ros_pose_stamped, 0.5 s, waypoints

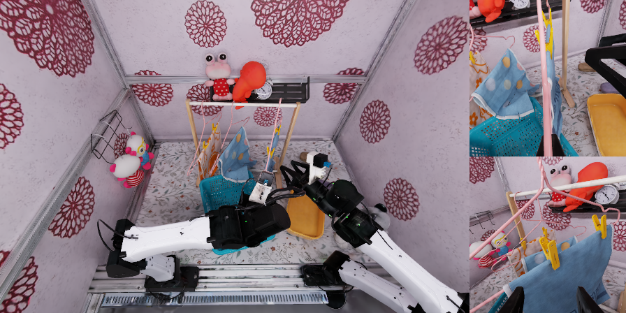R 256 -119 384, 82 57 1, 56 -81 -18, 47. L 188 -22 360, 90 -27 -34, -32 -94 -10, 3. Camera -129 63 896, 64 0 -76, -1 -100 0
right_pose: {position: {x: 0.2562, y: -0.1188, z: 0.3842}, orientation: {x: -0.689, y: -0.147, z: -0.656, w: 0.271}}
right_gripper: {position: 0.0471}
left_pose: {position: {x: 0.1876, y: -0.0217, z: 0.3596}, orientation: {x: 0.802, y: -0.164, z: 0.572, w: 0.054}}
left_gripper: {position: 0.0033}

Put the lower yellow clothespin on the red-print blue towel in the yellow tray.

right_pose: {position: {x: 0.2799, y: -0.1078, z: 0.3880}, orientation: {x: -0.720, y: -0.120, z: -0.649, w: 0.215}}
right_gripper: {position: 0.0476}
left_gripper: {position: 0.0000}
